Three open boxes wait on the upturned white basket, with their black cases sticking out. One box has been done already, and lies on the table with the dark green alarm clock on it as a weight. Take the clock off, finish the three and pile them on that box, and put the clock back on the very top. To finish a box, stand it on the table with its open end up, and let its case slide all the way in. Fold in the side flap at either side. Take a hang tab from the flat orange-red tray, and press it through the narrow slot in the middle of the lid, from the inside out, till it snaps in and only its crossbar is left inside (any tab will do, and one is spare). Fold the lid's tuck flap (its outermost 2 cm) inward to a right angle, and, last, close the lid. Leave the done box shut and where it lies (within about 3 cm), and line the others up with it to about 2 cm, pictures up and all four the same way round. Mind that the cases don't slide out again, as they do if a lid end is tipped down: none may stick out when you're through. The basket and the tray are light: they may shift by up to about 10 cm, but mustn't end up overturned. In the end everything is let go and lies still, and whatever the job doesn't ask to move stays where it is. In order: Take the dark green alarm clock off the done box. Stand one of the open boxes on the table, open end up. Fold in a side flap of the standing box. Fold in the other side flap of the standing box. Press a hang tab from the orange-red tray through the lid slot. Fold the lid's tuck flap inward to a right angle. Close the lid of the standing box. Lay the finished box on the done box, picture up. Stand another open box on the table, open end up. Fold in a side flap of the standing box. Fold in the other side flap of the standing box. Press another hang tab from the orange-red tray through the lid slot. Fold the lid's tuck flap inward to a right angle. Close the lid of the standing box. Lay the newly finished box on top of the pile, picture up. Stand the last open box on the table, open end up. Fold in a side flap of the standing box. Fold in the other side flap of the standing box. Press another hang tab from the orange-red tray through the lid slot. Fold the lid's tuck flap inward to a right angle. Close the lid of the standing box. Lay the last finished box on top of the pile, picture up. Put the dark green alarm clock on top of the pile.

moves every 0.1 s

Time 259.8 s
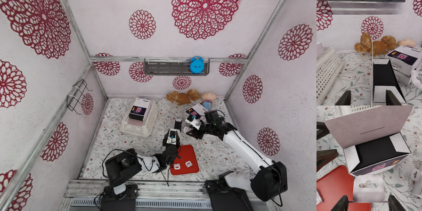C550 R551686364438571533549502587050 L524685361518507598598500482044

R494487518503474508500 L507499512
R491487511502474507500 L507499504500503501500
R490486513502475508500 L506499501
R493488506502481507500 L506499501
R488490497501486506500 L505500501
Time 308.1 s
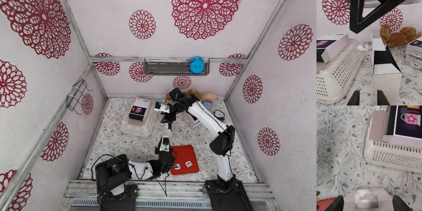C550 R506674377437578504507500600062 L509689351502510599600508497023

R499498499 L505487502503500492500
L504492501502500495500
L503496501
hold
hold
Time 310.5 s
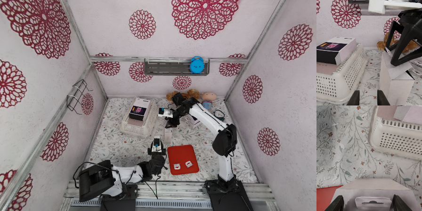C550 R514685374443582497503506600062 L499683348503507600600500497023

R512500504505498501500 L495505500
R506504503504497501500 L495504500
R505506502503498501500 L497501500
R503505503503498501500
R502502503503499502500
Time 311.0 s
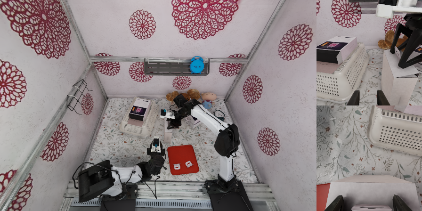C550 R516689375443582497502505600062 L498684348503508600600502497023

R501501503503499502500
R501499502503499502500
R501500502503499502500
R502501502503499501500
R502502502
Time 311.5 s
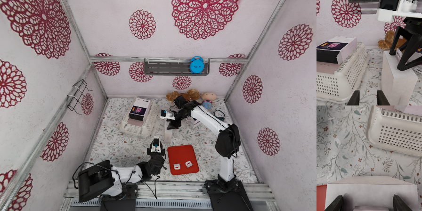C550 R516691375442581499501503600062 L498684348503508600600502497023

R502501502
R502501501
R503501501
R503501501
R503501501
R503501500
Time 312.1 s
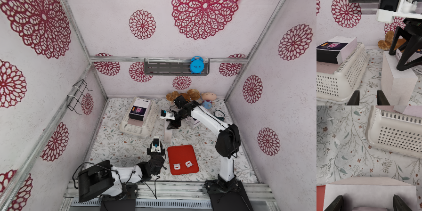C550 R516691375442581499501502600062 L498684348503508600600502497023

R503501500
R503501500
R502501500
R502501500
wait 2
R501491500 L489499510499502500500
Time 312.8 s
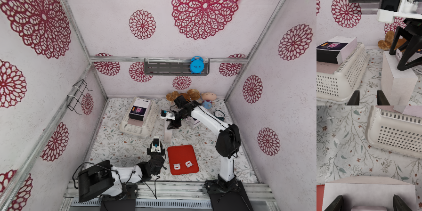C550 R516691375442581499500501600062 L498684348503508600600502497023

R501482499 L478498520499505501500
R501477500 L476497522499506500500
R506473500501503502500 L480495523498510501496
R512475498500506503500 L485496523498513501500
R512482496500506503500 L492499517497513502500
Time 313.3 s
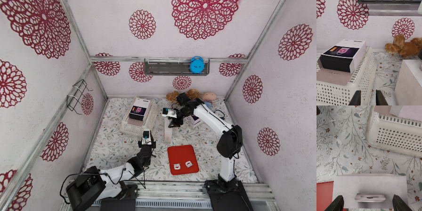C550 R520684375441581501503501600062 L484682359503508600600499497020

R518483493500509506500 L490502518497513503500
R522486491500512508500 L491503520496515503500
R516489494501511508500 L493503516497513503500
R510487498503512510500 L491501517497513502495
R505488499505513512500 L493499519498516502495
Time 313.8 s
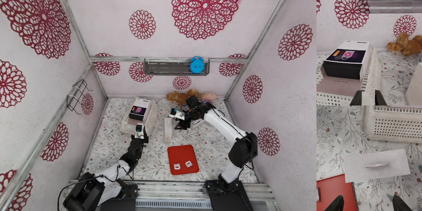C550 R530682370439579509517502599062 L475682367512511599599501488017

R502492498503511510500 L494498516498513501500
R500491499504513511500 L492494520499513501500
R496490502506515512500 L495490523499515500500
R496494501505513511500 L493489523500513500500
R494494501506514511506 L489488525500513500495
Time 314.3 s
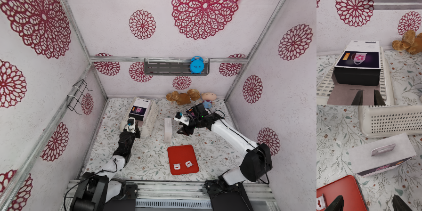C550 R534684365435573519532504595063 L464683376517515597598501482014

R491494504508515511506 L491489525500515500495
R491497501508516510500 L489489527500515500500
R489496501509516510500 L485488528500515501500
R489494503510517511500 L486489528500516501500
R490494503510518511500 L483489530500516501500
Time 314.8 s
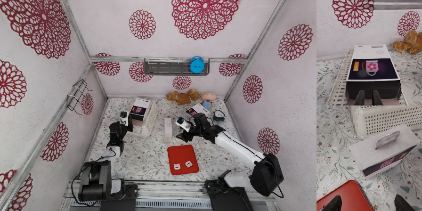C550 R534689359434568533547503588067 L453681387528517595596500472011

R490491507509515510500 L492491522500514500500
R490489507510516510507 L492494522500515501500
R490490506511517511507 L490495524499515501500
R491494501511519511500 L484496530499516501500
R492494499511521512500 L480500532498517501495
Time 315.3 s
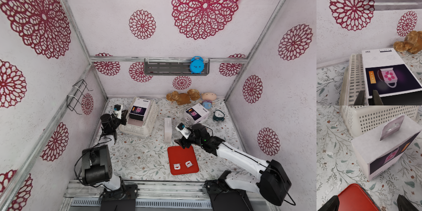C550 R533694354437563546560501580073 L444680398539518590592500461009

R492492501513524514500 L484504532497520501495
R494488505512522513500 L492506524497518501500
R495488505513524514506 L498512523497520501496
R495487504515526515506 L501518523496523502500
R495491497516527515507 L506526526495527502500
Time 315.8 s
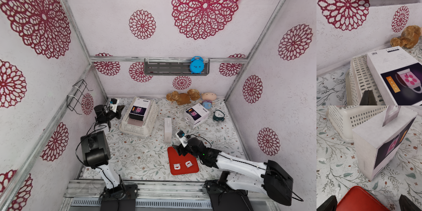C550 R531700348445554564575496567079 L438683411555521580582502443000

R497490498516527515500 L510532521495527502500
R499485506514524514500 L514529509495522501500
R501485507513524514500 L517526503495520500504
R500485505512522514500 L517521502496518500500
R499489500511520513500 L515517505497517500500
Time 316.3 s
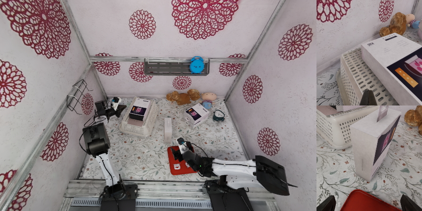C550 R531702344457542580587493550082 L439692418570527566568502427000

R500490501509517512500 L514517503497514500500
R501487504508514511500 L514517501496513499500
R501486505506510510500 L515515499497511498500
R500486505505508508500 L515513500497511498500
R499489503504506507500 L514512500497510498500
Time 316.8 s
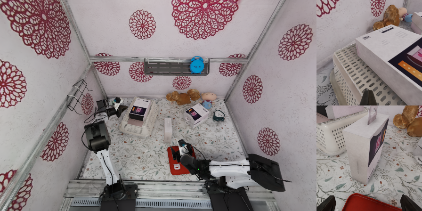C550 R532702344464536586591494540082 L440697419576530558560502420000

R497490502503504506500 L513510502497510498500
R496491502503503506500 L513510501497510498500
R496492502502503505500 L512509498497508497500
R497494501501502504500 L512507496497506496500
R498495501 L511505495497505496500
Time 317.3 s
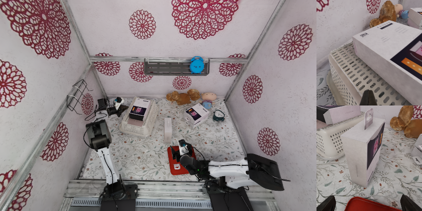C550 R532701345466533588593497537082 L441699421578531554556503417000

R497495501 L511504497498505496500
R497496501 L511504497497505496500
R498497500 L510504497498504496500
R498498500 L509503498498503496500
L505501499499502497500
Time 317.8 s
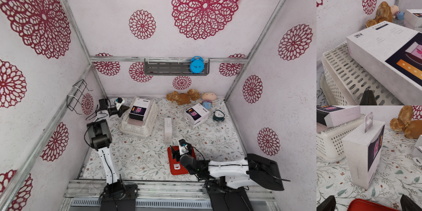C550 R531699345466532588593498537082 L444700420581530551553501415000

L502501499
hold
hold
hold
hold
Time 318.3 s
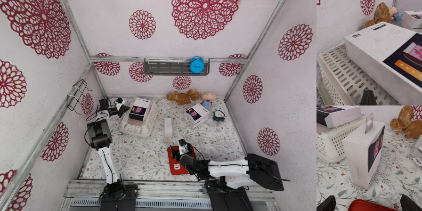C550 R531699345466532588593499537082 L444700420582529550552500415000

hold
hold
hold
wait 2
R493504504503506500500
R486508508505513501500
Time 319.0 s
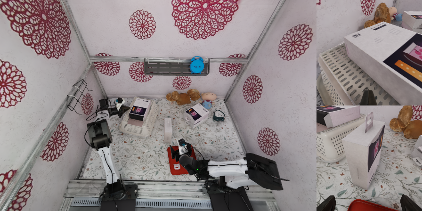C550 R530701345468532589594497535082 L444700420582529550552499415000

R479511511508519503500
R479507513511524506500
R481502517513527508500
R483501519515529508500
R493500524512523506500
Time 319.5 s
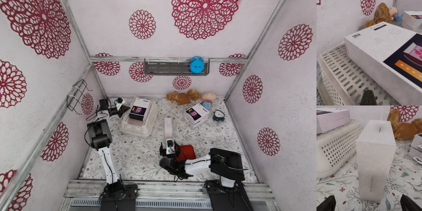C550 R517706351491521597599497510082 L444700420582529550552499415000

R503501527509517503500
R511500521506511500500
R510498523504508500500
R506498521503504499500
R504500520502502499500
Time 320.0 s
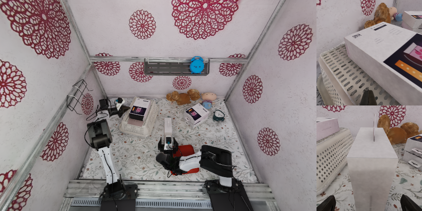C550 R518705358501515599600499499082 L444700420582529550552499415000

R503502515
R500504512
R499504511
R499505512
R500505513
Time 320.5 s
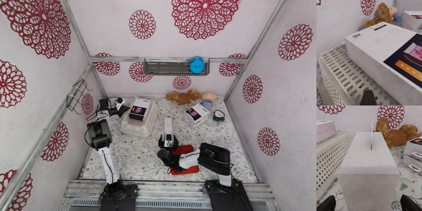C550 R518705363502514599600499498082 L444700420582529550552499415000

R499505512
R499505512
R499505510
R499505507499499498494
R499506504499499498494
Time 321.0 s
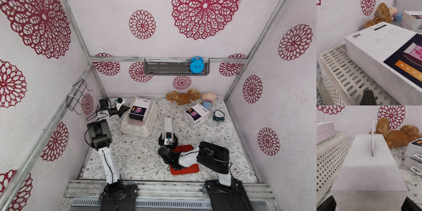C550 R518705366502514599600500498079 L444700420582529550552499415000

R500506503499499498488
R501507503499499498488
R501507503499500498488
R501506502499500498488
R501504501500500499488
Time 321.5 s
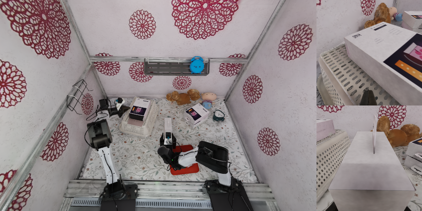C550 R518706366502515599600498498057 L444700420582529550552499415000

R500501500500500499488
R501500500500500500488
R501500500500500500488
R501500500500500500494
R500500500500500500494
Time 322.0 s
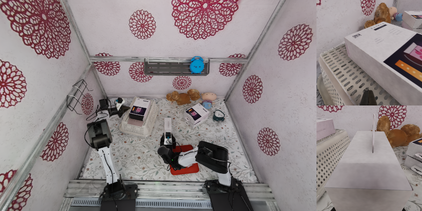C550 R518706366502515599600498498050 L444700420582529550552499415000

R501500500500500500494
R501500500500500500504
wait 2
R501477499
R502453498
R505431494
R506413492501501502500
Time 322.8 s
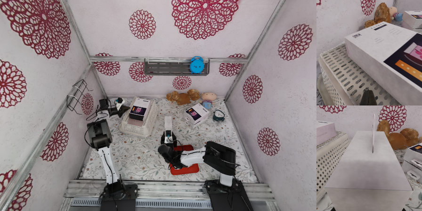C550 R519696366501516599600495500050 L444700420582529550552499415000

R509411491502500500500
R513419490502498494500
R518443492502496485500
R518458496502493478500
R515470499502491475500
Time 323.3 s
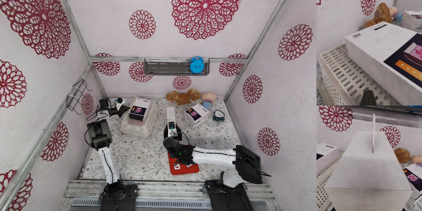C550 R522672364497514599599485505050 L444700420582529550552499415000

R517477502503491474500
R517482503504490473500
R515482503505489475500
R513480503507489477500
R511476503508488479500
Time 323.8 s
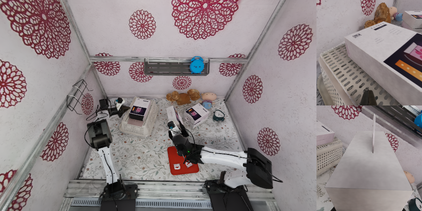C550 R529671366491517598585450516050 L444700420582529550552499415000

R511476504509488480500
R511475504510488481500
R512476505511488481500
R512476505511488482500
R513475506512487482500
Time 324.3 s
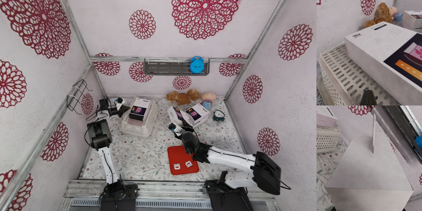C550 R536671369483517597561425524050 L444700420582529550552499415000

R513474506513487482500
R515474508514487482500
R516475509515486482500
R520476511515486483500
R522476512516486484500
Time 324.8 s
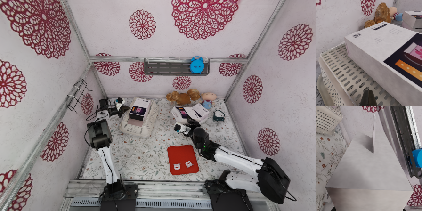C550 R547673375476518596533409525050 L444700420582529550552499415000

R521474513515487488500
R519474512515487491500
R516473512514488494500
R516473511514489496500
R515472511515489497500
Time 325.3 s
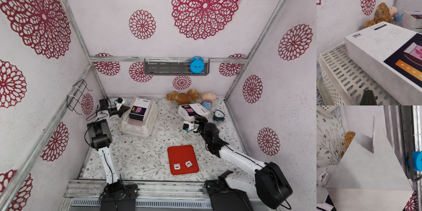C550 R560675383472519594516404524050 L444700420582529550552499415000

R516473512515490498500
R516476513514490497500
R516478514514490496500
R516478514514490496500
R516477515515490495500
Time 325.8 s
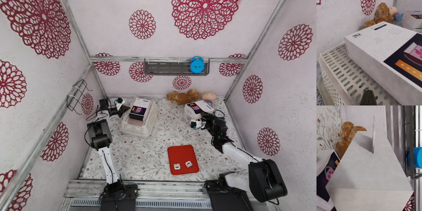C550 R572678390469518593508403521050 L444700420582529550552499415000

R513474514515490495500
R510471512516490496500
R506466511516491497500
R499461508516492498500
R498459508516493498500
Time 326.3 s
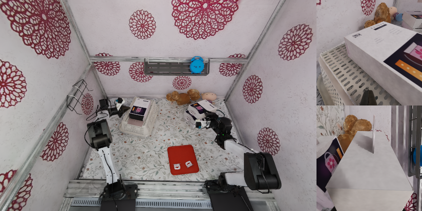C550 R579681393464518592502402520050 L444700420582529550552499415000

R499460507516494498500
R502464508515495498500
R503466508514496499500
R501466508514496499500
R501465508514496499500
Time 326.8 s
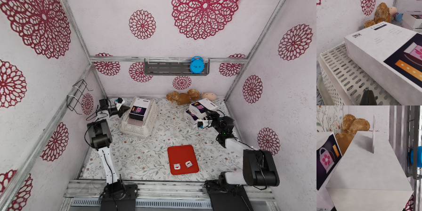C550 R582681395462516591500402518050 L444700420582529550552499415000

R502465508514496498500
R500465507513497499500
R498466505513497499500
R495466504512497499500
R495467503512497500500
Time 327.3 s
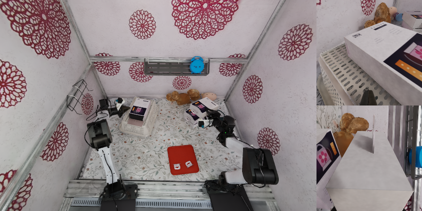C550 R583680396461515591498401516050 L444700420582529550552499415000

R496467503512498500500
R496468503511498500500
R497471503510498500500
R497477502508499500500
R498486499505499500500
